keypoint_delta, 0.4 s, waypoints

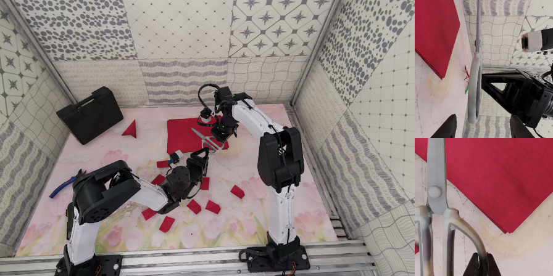R 54 686 538, -19 97 16, 65 0 76, 9. L -4 680 453, 47 7 88, 2 -100 7, 55. Camera 794, 0 79 62, 100 0 0

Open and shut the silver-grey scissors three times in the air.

R500503500506500505494500491 L512515516496530502493491501
